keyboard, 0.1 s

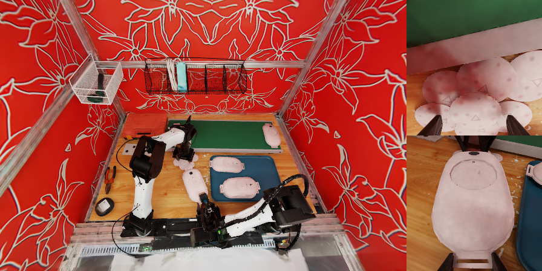R 14 800 237, -32 50 80, 92 -2 38, 37. L -92 833 490, -2 100 -1, 97 1 -23, 65. Camera 856, 2 78 63, 100 -2 0

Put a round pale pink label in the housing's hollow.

R> x13 L> f3
